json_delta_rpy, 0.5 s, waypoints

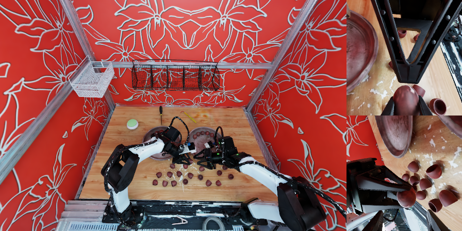R 238 -74 121, 10 87 -48, -25 -45 -86, 51. L 240 -28 100, -25 -76 -60, -96 14 23, 29. Camera -92 60 861, 66 0 -75, 1 -100 1

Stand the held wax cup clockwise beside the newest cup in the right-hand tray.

{"right": {"position": {"x": 3.7, "y": 24.3, "z": -15.0}, "rotation": {"roll": -1.2, "pitch": 3.0, "yaw": 3.8}, "grip": 0.54}, "left": {"grip": 0.24}}
